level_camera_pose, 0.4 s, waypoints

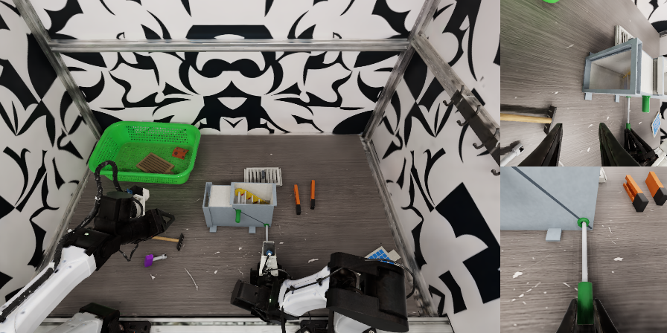R 61 857 305, 4 52 85, 100 -2 -3, 13. L -235 748 380, 47 69 55, 79 -61 8, 34. Camera 884, 1 79 62, 100 -1 0
R515714326504552585600498497013 L441687345547569555579439508034

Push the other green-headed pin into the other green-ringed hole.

R515714328503552585600499498000 L441687345548569555579439508034
